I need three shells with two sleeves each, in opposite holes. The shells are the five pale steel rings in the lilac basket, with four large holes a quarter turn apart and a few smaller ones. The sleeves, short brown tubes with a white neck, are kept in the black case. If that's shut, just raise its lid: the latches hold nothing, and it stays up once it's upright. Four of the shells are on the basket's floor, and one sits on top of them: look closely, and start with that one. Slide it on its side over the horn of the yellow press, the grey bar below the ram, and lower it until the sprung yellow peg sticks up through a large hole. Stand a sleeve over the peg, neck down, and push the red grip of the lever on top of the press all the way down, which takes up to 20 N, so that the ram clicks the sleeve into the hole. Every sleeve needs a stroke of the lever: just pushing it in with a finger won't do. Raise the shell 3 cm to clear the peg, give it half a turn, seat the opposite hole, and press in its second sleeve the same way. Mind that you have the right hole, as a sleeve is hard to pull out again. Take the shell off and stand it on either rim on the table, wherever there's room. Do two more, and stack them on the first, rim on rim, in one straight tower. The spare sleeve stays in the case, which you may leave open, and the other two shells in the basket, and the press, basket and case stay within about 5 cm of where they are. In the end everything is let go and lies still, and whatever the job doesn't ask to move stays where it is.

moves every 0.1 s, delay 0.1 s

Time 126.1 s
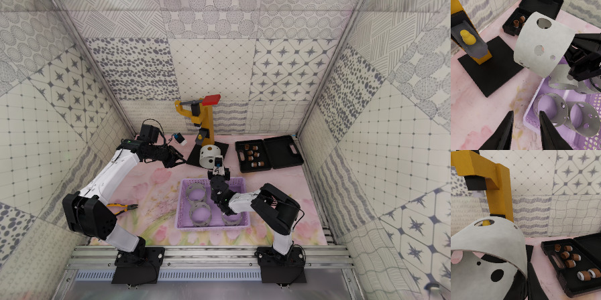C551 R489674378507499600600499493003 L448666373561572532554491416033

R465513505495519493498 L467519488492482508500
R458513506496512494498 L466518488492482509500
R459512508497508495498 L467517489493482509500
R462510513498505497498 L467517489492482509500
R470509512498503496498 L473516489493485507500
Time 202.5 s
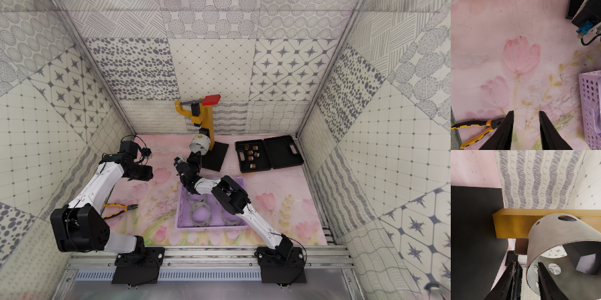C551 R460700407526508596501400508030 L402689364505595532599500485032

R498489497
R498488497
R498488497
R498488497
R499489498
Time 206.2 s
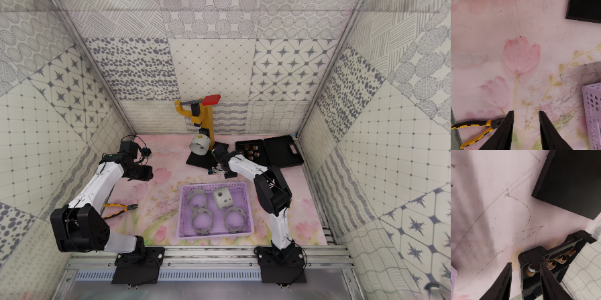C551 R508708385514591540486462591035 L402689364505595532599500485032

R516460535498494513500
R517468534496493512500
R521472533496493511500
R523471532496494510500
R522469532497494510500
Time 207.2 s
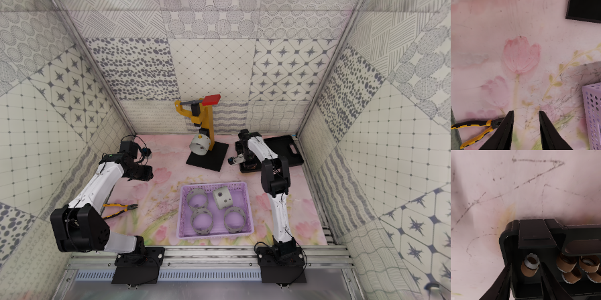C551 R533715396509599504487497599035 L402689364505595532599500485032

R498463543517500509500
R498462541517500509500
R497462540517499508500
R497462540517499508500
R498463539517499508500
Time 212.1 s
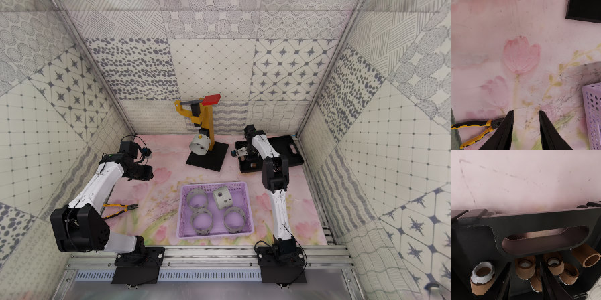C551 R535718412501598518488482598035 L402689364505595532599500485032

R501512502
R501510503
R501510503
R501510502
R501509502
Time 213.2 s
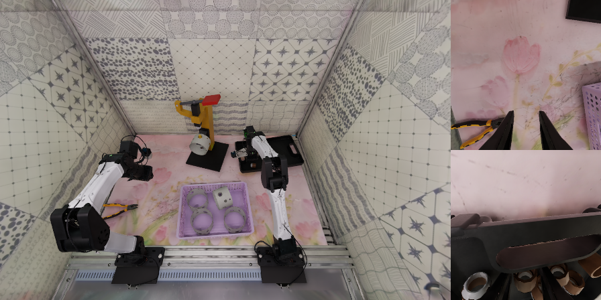C551 R535721413501598518488482598035 L402689364505595532599500485032

R501501499500500500465
R501501499499500500474
R501500499499500500474
R501500500500500500474
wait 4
R500493498
R500485498502500501490
R493469495505502506490
R486452493508504511490
R474440492511507518490
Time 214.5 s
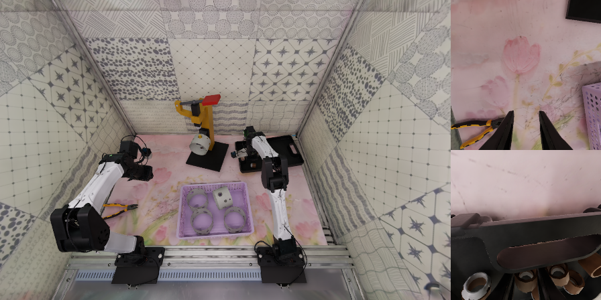C551 R535721412501598518488482598027 L402689364505595532599500485032

R464429497514510524490
R455427499516511528490
R451432498515511530490
R446438495514510530490
R443441493513509531490
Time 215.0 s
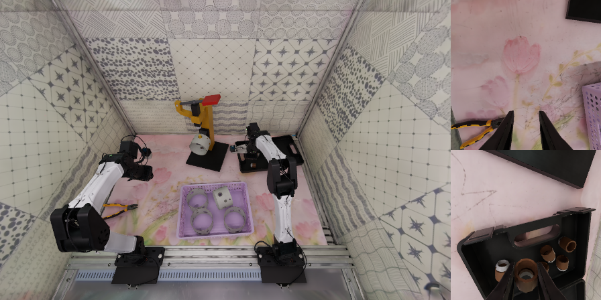C551 R527706407482594528505473596027 L402689364505595532599500485032

R443439495514510531490
R444435496514510532490
R445432499515510532490
R457441502514507525490
R457442502514507526490
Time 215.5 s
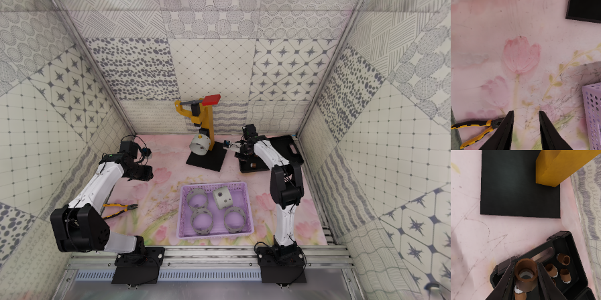C551 R511695402460583539525469592027 L402689364505595532599500485032

R455442502514508527490
R450439499514509530490
R458441501514506525490
R457437502515506527490
R457435503516508528490
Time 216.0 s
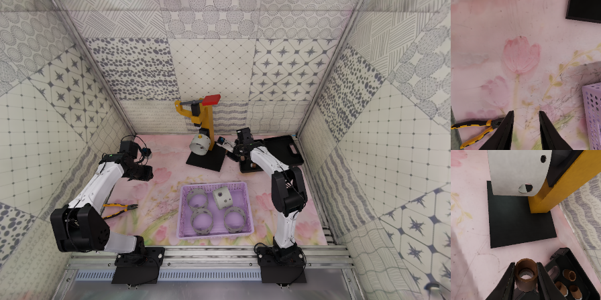C551 R499688401448570549541470586027 L402689364505595532599500485032

R452435501516509531490
R459439500514506525490
R461436502515507527490
R462434505516509528490
R457434503517510531490
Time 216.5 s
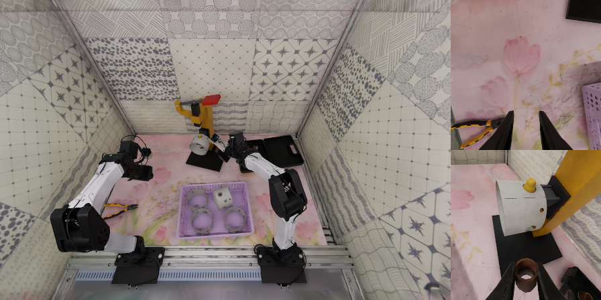C551 R485681400439553558555476580027 L402689364505595532599500485032

R451433501517510533490
R450434501517510534490
R453439504516511535490
R455448505514512535490
R457459504511510531490
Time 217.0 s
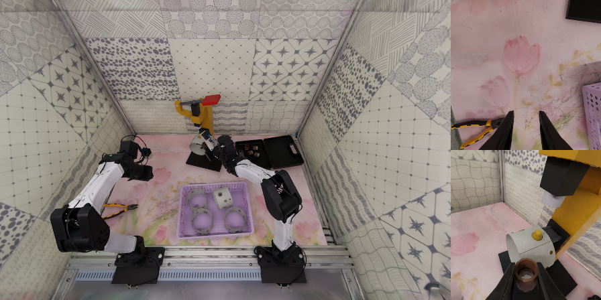C551 R468671400434527570568484571027 L402689364505595532599500485032

R462461503510508528490
R471456504510506524490
R479451509510504520490
R484451511510503517490
R485456511509501514490
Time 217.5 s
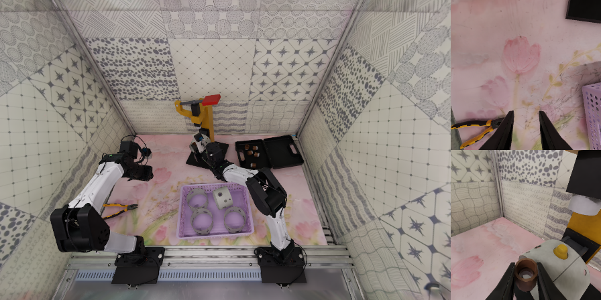C551 R455672402435514575575495566027 L402689364505595532599500485032

R487464509508500511490
R489467508507500510490
R490469507507500509490
R490469507506500509490
R490469507506500509490
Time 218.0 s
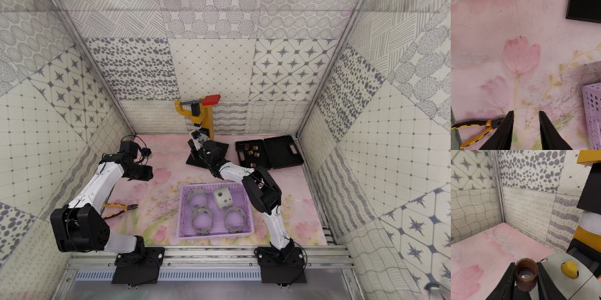C551 R451671405434510575575496566027 L402689364505595532599500485032

R491470507506501508490
R494472504505500508490
R496472502505500507490
R497473500505500507490
R497472500505500507490
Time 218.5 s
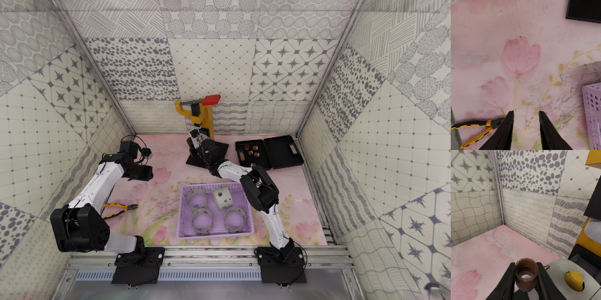C551 R449670407434509575575496566027 L402689364505595532599500485032

R497472500505500507490
R497472500505500507490
R497474500504500507490
R497479499504500506490
R498485498503500504490
R500490499502500502490
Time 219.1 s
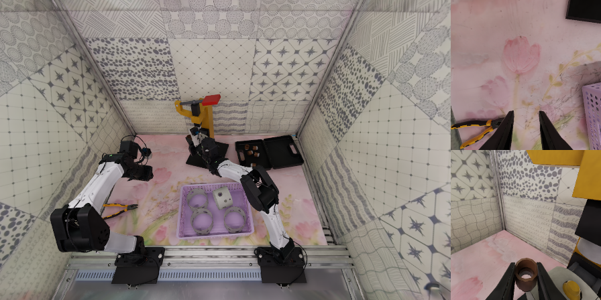C551 R449665408434504575575498566027 L402689364505595532599500485032

R501494500
R501495500
R500496499
R500496499
R501497499
R501497500
R501497500
R500497499
R500497499
R501497499
R501497500
R501497499
R500497499
R500497499
R501497500
R504497504501501500490
R506497508501502501490
R511497515501504501490
R515498520501505501490
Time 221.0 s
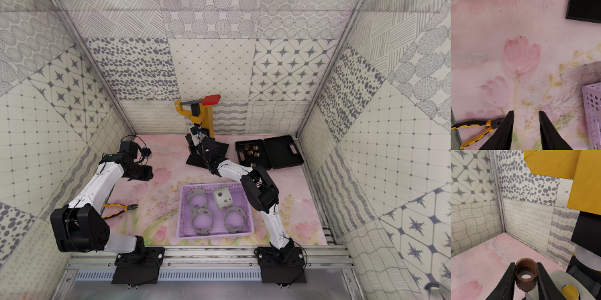C551 R449663408434501575575498566027 L402689364505595532599500485032

R518502523501505501490
R518509519499505499490
R515515513498504498490
R512518509497503498490
R515518509497503498490
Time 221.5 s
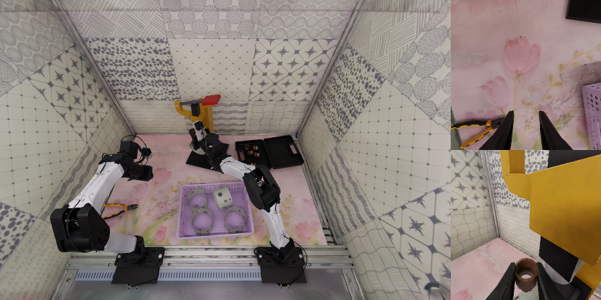C551 R454659413437498578578498563027 L402689364505595532599500485032

R517519510497504498490
R520519511496504497490
R523519512496505497490
R524519512496506497490
R524519513496506497490
R522518513496507497490
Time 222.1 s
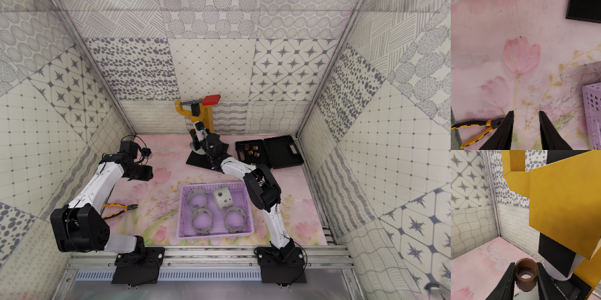C551 R455660413436499577577498564027 L402689364505595532599500485032

R520516512497506498490
R511515505497503498490
R503515500497501498490
R501512499497500498490
R500508499
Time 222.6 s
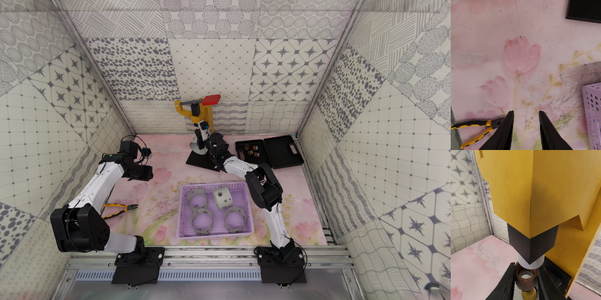C551 R460663416441501581581498559027 L402689364505595532599500485032

R500506500
R499505499
R499503500
R499502500
hold
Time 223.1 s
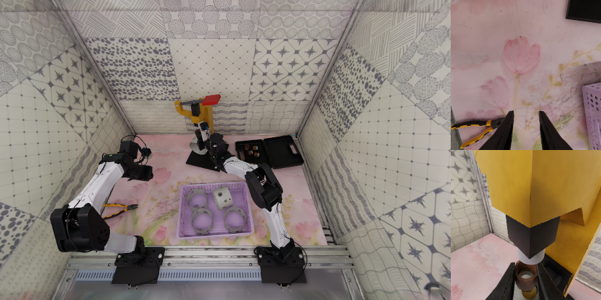C551 R460664416441502581581498559027 L402689364505595532599500485032

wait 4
R501500501
R503501503
R503501502
R503501502
R503501502
R503501502
R503501502
R503501502
hold
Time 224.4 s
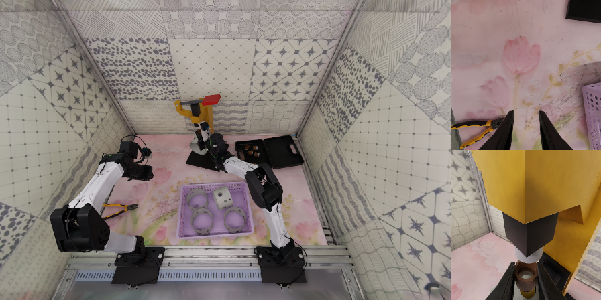C551 R461664417441503581581498559027 L402689364505595532599500485032

hold
hold
hold
hold
hold
hold
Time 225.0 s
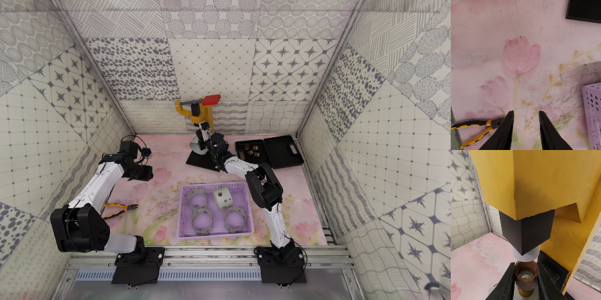C551 R461665417441503581581498559027 L402689364505595532599500485032

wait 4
R499503500
R499504500499501500490
R499507500
R499510500498501499490
R499513501
R499514501498501498490
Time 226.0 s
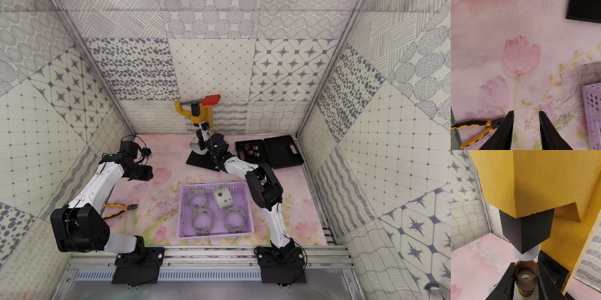C551 R462665417441503581581499559027 L402689364505595532599500485032

R499513501
R498512501
R498511502
R498511502
R498511502
R498511502
R499510502
R499510502
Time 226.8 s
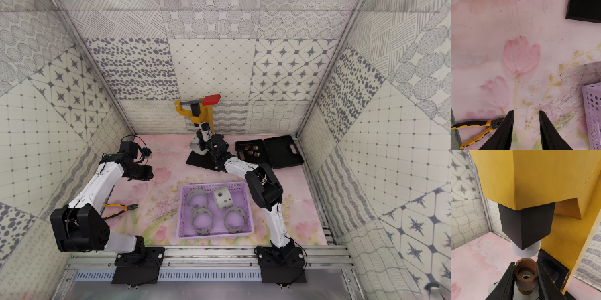C551 R462666416441503581581499559027 L402689364505595532599500485032

R500509502
R500506502
R501505502
R500503501
hold
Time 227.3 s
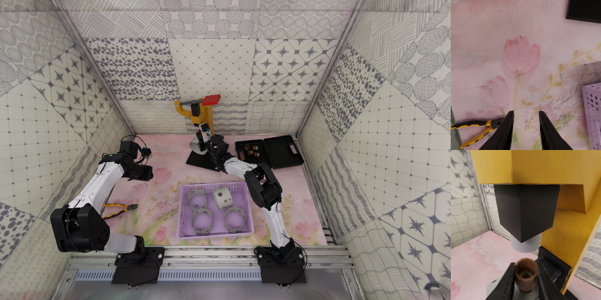C551 R461668417441504581581499559027 L402689364505595532599500485032

hold
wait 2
R501501501499501499522
R501501501499500500522
R500500500499500500520
R498498499
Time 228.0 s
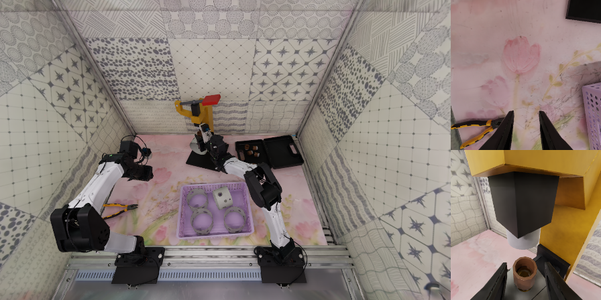C551 R462669417443506582582499557047 L402689364505595532599500485032

R497496498
R498495499
R502494493
R507494487500499500500
R513493473498501498500
R519489461496503497500
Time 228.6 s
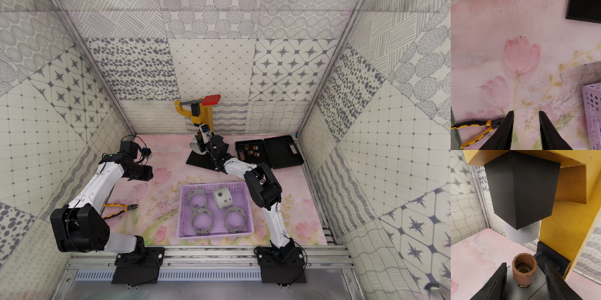C551 R463670416443507582582499557048 L402689364505595532599500485032

R518486464496503497500
R504475463499499499500
R494469462501495501500
R489471457500492501500
R491477465500493501500
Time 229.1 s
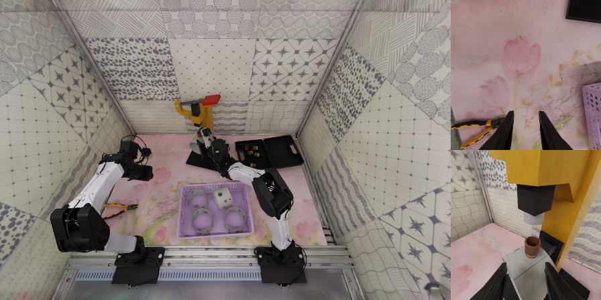C551 R465666404443512581582498558048 L402689364505595532599500485032

R491464462501487503460
R490453458501481504460
R501440460502475506472
R510429464504472509494
R519424471504470511500
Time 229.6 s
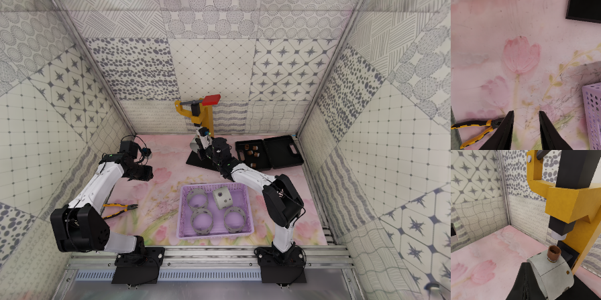C551 R461653392429509570570500572000 L402689364505595532599500485032

R526422479504470511500
R524422482503470512500
R521423481502470512500
R516425484501473511500
R512429490499477510500
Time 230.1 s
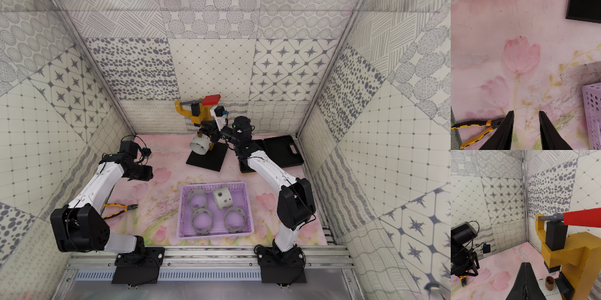C551 R472623392412492546546502589000 L402689364505595532599500485032

R508445504498482506500
R506461516497486504500
R508483529496491501500
R509499537495494499500
R507509528494496498500
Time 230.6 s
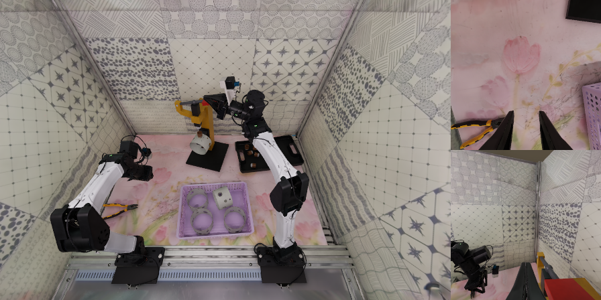C551 R477598397407480529531498595000 L402689364505595532599500485032

R506521525497498495500
R506528522500500493500
R505538517500500490500
R503553515497501488500
R502560514493501487500
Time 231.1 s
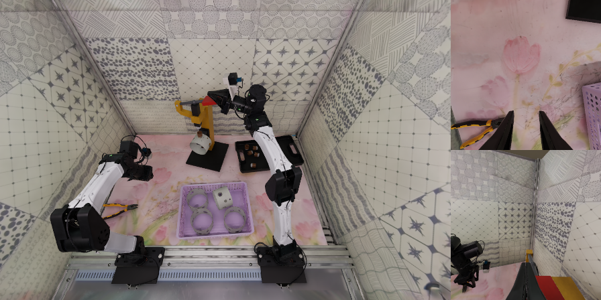C551 R480600405406482528530492595000 L402689364505595532599500485032

R499571513489501486500
R498578513486501485500
R497571512485501488500
R497572513484501488500
R497577514484502488500
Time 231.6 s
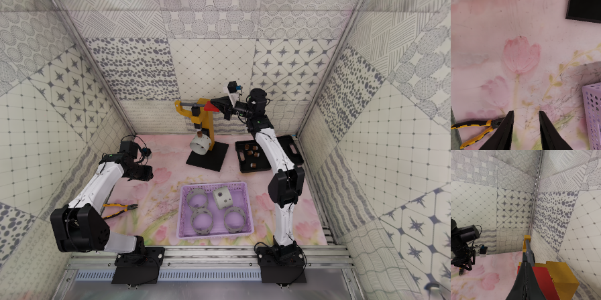C551 R482611406405491528529486595000 L402689364505595532599500485032

R497583513486502487500
R497573510486502489500
R497560508487502492500
R498559507486502492500
R498560506486502491500
